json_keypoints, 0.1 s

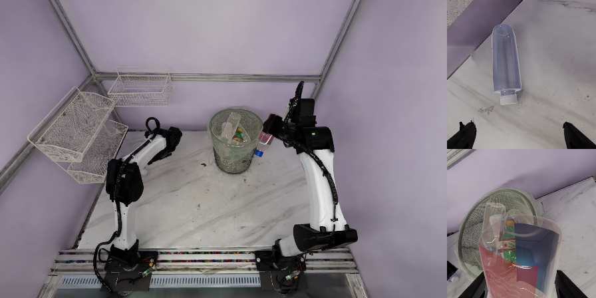R 382 -256 396, 78 16 -61, -14 -90 -42, 63. L 438 291 129, 21 66 -72, 71 -61 -35, 81. Camera -122 -56 880, 63 -2 -77, -1 -100 2
{"right": {"points": [288.3, -274.5, 469.1, 387.8, -218.5, 413.6, 376.1, -292.9, 379.3]}, "left": {"points": [412.7, 211.7, 216.0, 474.5, 259.7, 111.9, 402.3, 321.6, 146.9]}}

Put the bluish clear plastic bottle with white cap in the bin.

{"right": {"points": [325.1, -251.7, 533.9, 434.5, -195.6, 505.9, 439.8, -270.0, 484.8]}, "left": {"points": [416.4, 238.4, 176.6, 472.3, 303.6, 78.3, 392.6, 353.3, 119.5]}}
